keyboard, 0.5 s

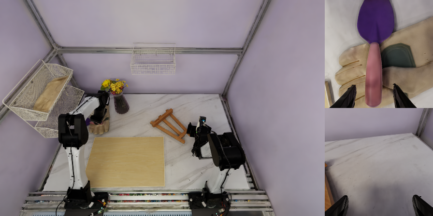R 238 836 534, 11 36 93, 99 3 -13, 93. L -419 841 573, -39 92 7, 17 0 99, 48. Camera 902, 1 78 63, 100 -1 0

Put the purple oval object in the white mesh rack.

L> a5 f14 x1
